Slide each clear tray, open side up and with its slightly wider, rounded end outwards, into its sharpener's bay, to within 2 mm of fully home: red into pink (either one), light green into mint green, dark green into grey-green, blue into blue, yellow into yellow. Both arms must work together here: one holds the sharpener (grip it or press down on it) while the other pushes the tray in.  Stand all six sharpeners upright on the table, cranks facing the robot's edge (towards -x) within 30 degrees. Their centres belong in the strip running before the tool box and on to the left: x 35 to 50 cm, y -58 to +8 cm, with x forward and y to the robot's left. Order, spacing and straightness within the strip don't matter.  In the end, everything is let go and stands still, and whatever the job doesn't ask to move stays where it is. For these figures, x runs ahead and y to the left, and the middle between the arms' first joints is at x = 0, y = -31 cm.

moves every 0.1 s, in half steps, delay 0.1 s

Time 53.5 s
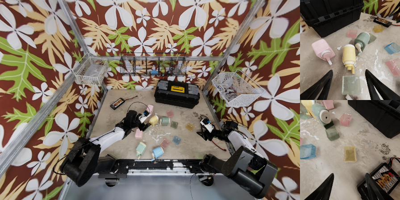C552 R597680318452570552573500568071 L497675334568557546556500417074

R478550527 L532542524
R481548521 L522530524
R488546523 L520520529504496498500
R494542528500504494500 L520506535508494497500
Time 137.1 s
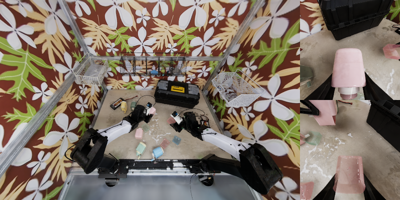C552 R545679330449569550569499572053 L500669347553558562576500435054

R477472398498458502490 L514470393500544498490
R479474396496458502490 L514474389500546498490
R481476396496458502490 L518474389500546498490
R483478397496458502490 L516478387498546498490
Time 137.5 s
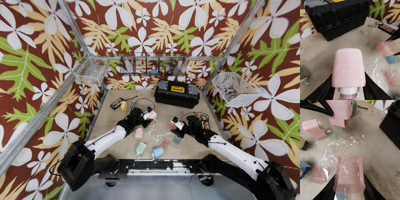C552 R543674317439568541555499584053 L501664334563557552564501423054

R483480393496458500490 L514480385498546500490
R483480395494460500490 L512482385498546500490
R487482399494458500490 L510484384498548500490
R490482407494460500490 L508486382496548500490
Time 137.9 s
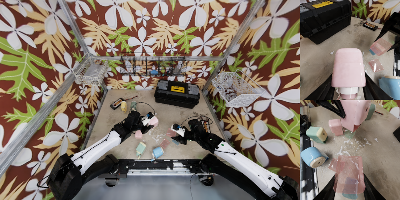C552 R540670303432567529538498593053 L503660321572557540548501412054

R492480419496462502490 L506488388496546500490
R485480433498462504490 L506494392496548500490
R482480449500466504490 L505498402496546500490
R479480458502468506490 L504502410496544498490
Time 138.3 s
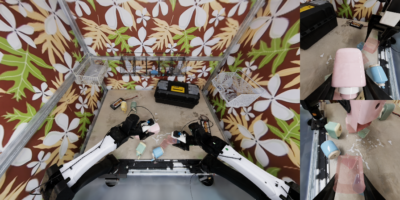C552 R539669292429569514520500598053 L504657306578558523528501404054

R482476471502478506490 L503500432496534498490
R477484482502484506490 L502504442498532496490
R475488488502490506490 L502512448498532496490
R472492494502492506490 L502514448498532496490
